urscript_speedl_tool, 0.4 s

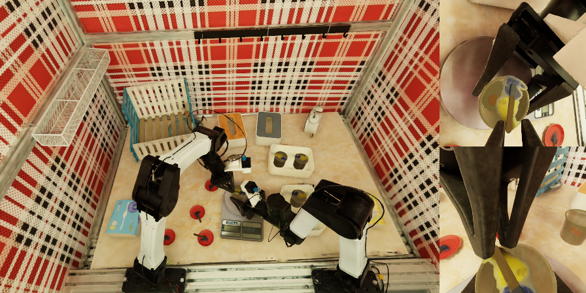R 46 812 408, -74 22 64, 66 0 75, 52. L 21 768 413, 49 80 -35, -7 -37 -93, 15. Camera 885, -2 79 62, 100 3 0

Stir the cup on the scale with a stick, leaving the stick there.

speedl(in_tool([0.000, 0.000, 0.001, 0.00, 0.01, 0.00]), a=5) # right
rq_move(61) # right
speedl(in_tool([0.018, 0.017, -0.030, 0.07, 0.03, 0.06]), a=5) # left
rq_move(195) # left
